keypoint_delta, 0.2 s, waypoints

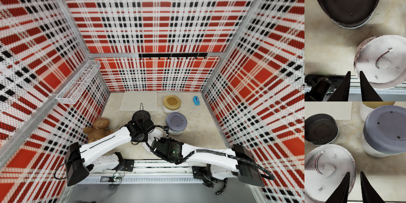R 83 673 213, -1 75 67, 100 0 2, 24. L -82 673 217, 0 98 18, 100 0 2, 22. Camera 796, 0 77 64, 100 1 0

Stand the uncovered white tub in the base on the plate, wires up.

R500503500504500501495500500 L501503501502500500493499499
